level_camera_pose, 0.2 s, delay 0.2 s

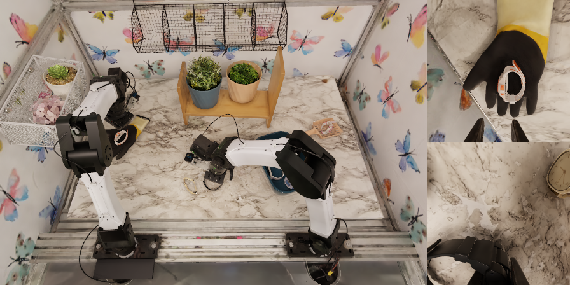R -11 851 433, -10 95 28, 33 -24 91, 20. L -380 760 587, -34 93 12, 82 35 -45, 25. Camera 883, -2 83 55, 100 2 0
R497713358490595528533476591020 L405690397466593512582535455025

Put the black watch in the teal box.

R497697358489595529533476591016 L405690397466593512582535455026
